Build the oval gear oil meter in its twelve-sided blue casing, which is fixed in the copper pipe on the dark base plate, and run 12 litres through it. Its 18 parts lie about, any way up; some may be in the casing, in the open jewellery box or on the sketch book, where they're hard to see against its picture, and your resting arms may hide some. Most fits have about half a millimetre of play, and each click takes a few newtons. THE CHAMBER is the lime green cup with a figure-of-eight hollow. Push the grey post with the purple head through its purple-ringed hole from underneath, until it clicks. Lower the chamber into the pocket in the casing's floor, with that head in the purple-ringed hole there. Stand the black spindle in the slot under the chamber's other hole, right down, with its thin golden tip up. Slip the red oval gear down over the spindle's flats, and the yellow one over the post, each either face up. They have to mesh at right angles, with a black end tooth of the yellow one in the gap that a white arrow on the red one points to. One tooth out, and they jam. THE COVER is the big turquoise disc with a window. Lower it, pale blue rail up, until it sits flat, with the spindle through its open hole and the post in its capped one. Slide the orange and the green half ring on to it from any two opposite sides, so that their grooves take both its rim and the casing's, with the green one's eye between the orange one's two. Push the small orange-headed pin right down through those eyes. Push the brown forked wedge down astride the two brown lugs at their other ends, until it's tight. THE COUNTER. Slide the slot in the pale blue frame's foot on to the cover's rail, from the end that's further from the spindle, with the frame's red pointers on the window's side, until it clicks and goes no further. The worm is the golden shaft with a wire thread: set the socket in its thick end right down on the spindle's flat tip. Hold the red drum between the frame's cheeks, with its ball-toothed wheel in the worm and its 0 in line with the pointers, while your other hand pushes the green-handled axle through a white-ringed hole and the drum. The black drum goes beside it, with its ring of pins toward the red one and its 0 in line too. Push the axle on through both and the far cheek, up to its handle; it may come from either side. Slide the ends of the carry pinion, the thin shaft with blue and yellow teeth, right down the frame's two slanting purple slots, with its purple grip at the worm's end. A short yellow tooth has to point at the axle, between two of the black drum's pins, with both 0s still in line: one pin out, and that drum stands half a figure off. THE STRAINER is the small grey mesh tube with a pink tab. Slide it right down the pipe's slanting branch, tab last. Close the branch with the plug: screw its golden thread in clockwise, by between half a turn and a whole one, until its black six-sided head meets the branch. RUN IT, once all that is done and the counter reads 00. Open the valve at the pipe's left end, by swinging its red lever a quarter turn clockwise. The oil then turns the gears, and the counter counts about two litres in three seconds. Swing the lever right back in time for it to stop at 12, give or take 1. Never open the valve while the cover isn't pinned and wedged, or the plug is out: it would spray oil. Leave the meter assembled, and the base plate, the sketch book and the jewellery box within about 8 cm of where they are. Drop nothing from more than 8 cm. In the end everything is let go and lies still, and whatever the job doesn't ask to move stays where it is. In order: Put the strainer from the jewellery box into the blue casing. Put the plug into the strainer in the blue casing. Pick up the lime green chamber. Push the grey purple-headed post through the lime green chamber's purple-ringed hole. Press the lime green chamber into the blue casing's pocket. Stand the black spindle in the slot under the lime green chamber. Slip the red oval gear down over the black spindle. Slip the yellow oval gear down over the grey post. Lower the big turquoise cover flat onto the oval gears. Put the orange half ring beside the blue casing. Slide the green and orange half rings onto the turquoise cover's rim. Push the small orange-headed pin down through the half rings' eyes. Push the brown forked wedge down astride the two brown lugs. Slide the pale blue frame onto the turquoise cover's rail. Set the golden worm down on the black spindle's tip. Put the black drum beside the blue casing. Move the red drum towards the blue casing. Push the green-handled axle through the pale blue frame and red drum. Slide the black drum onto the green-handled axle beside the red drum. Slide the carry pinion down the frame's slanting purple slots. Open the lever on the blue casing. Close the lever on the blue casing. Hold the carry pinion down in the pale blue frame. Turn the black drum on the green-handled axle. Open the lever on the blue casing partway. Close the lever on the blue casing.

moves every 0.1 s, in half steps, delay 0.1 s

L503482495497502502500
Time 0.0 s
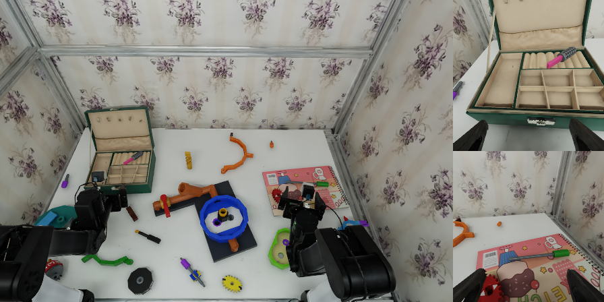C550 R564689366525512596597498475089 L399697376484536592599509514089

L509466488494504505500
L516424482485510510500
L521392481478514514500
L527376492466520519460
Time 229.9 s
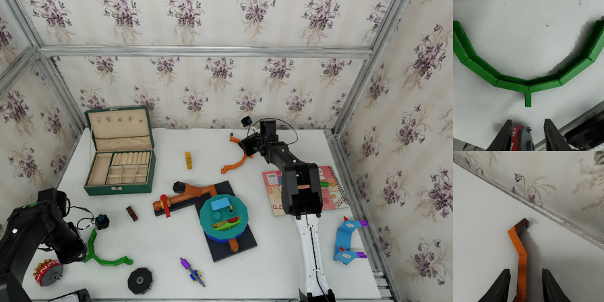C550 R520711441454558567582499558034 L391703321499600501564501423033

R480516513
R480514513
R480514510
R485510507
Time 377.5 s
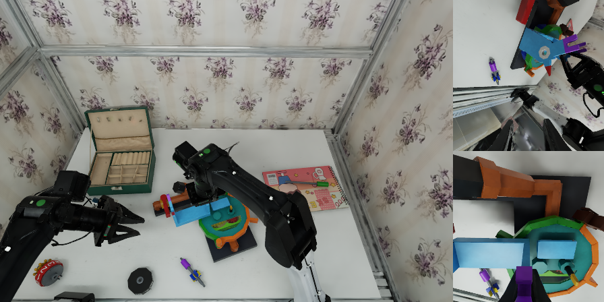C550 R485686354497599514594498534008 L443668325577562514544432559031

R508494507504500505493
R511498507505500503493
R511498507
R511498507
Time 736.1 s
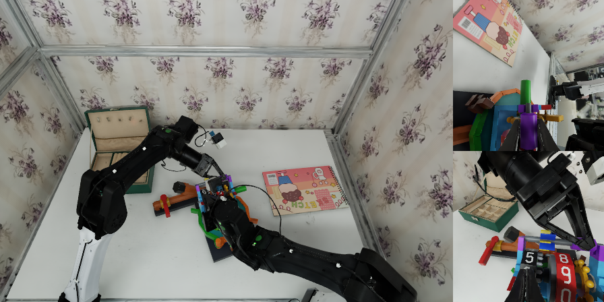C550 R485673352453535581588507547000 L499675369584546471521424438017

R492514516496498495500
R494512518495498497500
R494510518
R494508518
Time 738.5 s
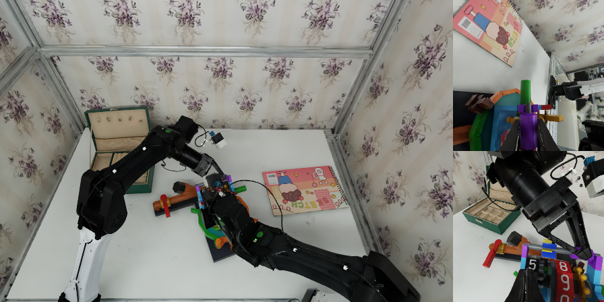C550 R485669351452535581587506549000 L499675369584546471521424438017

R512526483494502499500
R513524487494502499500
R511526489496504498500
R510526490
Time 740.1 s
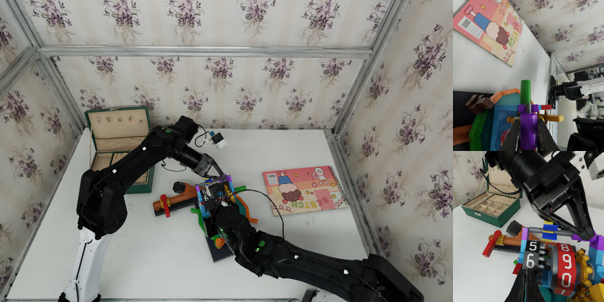C550 R486674347453536580587506548000 L499675369584546471521424438017

R503512500
R503512500
R502508499
R502506499
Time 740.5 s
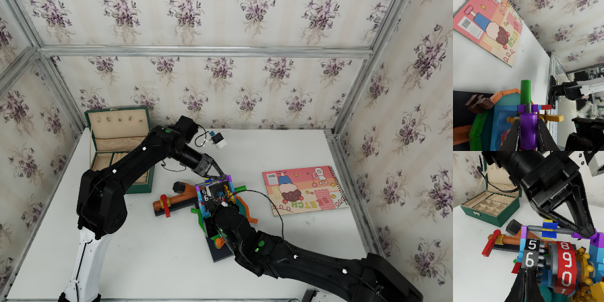C550 R486675347453537580588507548000 L499675369584546471521424438017

hold
hold
R504504502496502498500
R505504503492504496500
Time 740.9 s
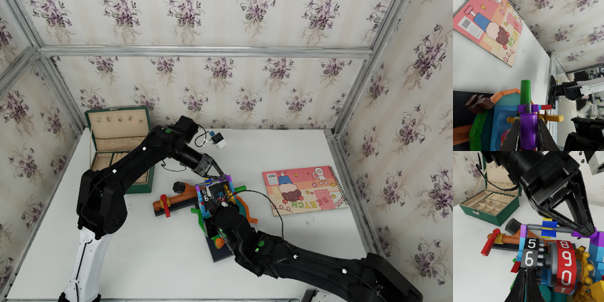C550 R487675347454538580588507547000 L499675369584546471521424438017

R504504505491504495500
R501498507489506496500
R496490511490506497500
R494488512490506497500
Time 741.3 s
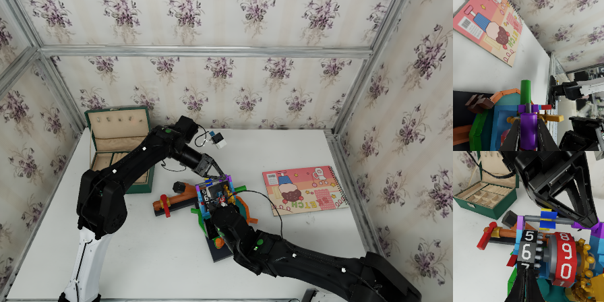C550 R487678347457544579589506546000 L499675369584546471521424438017

R496492511493504498500
R497494510
R497492510
R496488511
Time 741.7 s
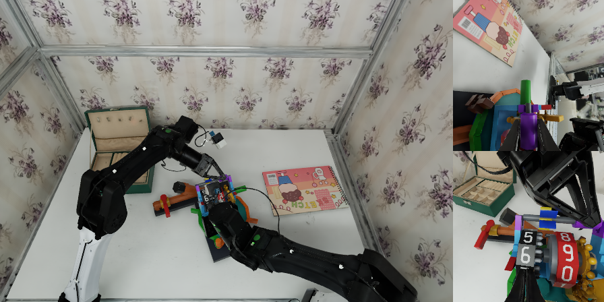C550 R487679348459548578590505544000 L499675369584546471521424438017

R496486511
R496486511
R496486511
R496486511
R495486509
R496488508
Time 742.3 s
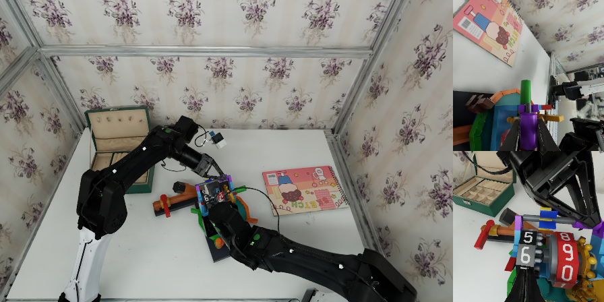C550 R487678348459548578590506544000 L499675369584546471521424438017

R497496505
hold
R499504498
R499504498
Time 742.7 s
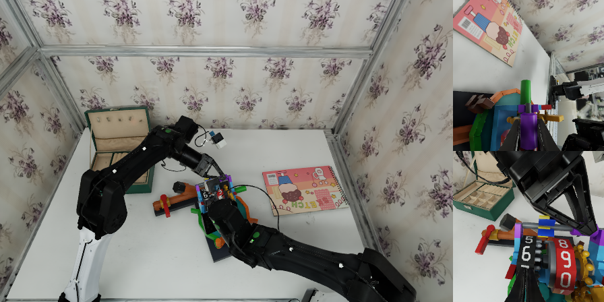C550 R487677349459547578590506543000 L499675369584547471521424438017

R500506497
R500506497
R499504498
R500506497
R500504497
R502504499
R502504499
R502504499
R502504499
R502504499
R502504499
R502504499
R502504499
R502504499
R500502500
R500500503
R498500504
R498498507
R497496510
R496496511
R496498511
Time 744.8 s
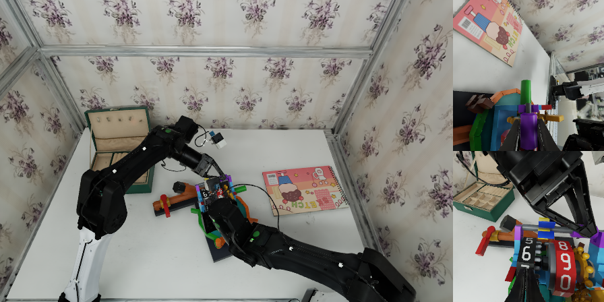C550 R486676350459546578590507543000 L499675369584547471521424438017

R496500508
R498502507
R498504507
R498504507
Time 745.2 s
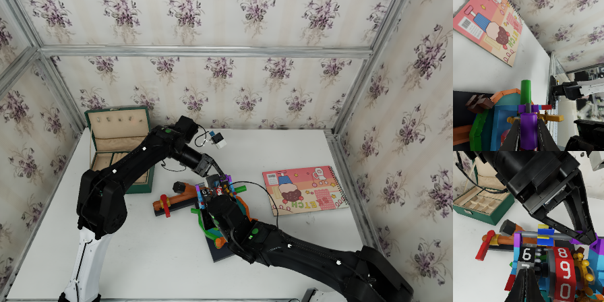C550 R486675352459545579590508543000 L499675369584547471521424438017

R498506507498498494500
R498506504498496494500
R498508504498496494500
R498508504498498494500
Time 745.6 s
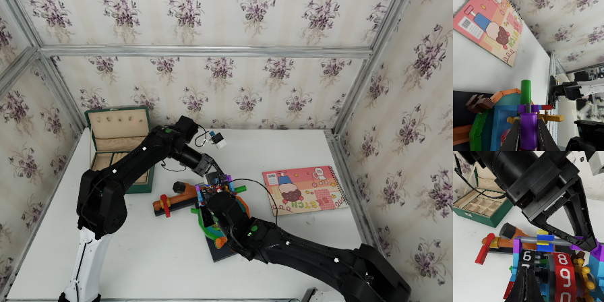C550 R485674353458545579590509543000 L499675369584547471521424438017

R498508504498498494500
R498510504497498492500
R497510502497498492500
R497510502497498492500
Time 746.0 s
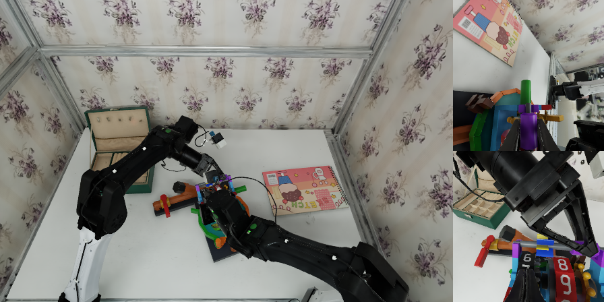C550 R485674355458544579590509543000 L499675369584547471521424438017

R498510501497498492500
R498510501497498492500
R498510501497498492500
R498510504496498495500
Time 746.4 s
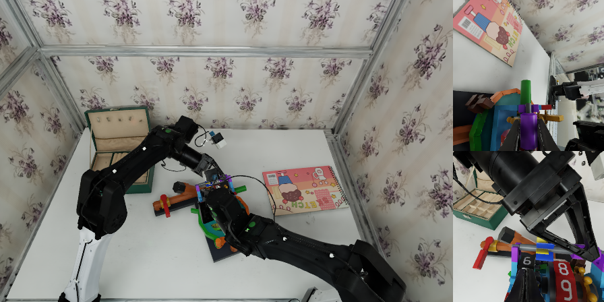C550 R484674356458545579590508543000 L499675369584547471521424438017

R498510504496496495500
R497504502498496494500
R497500500497498492500
R498496497497498492500
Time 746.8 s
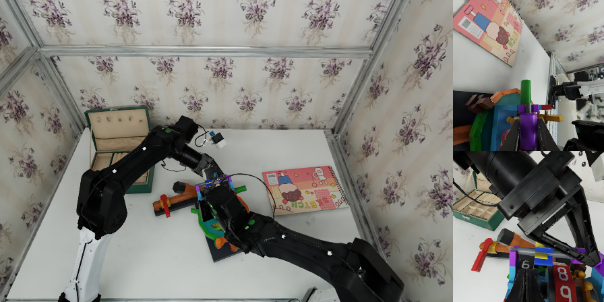C550 R484674357458545579590509543000 L499675369584547471521424438017

R498490497498498494500
R498488497
R498484497
R496478495
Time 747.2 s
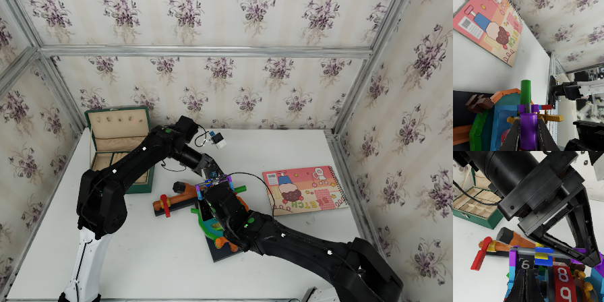C550 R484674357459547578590508543000 L499675369584547471521424438017

R496476495
R499476488
R500474484
R501472479
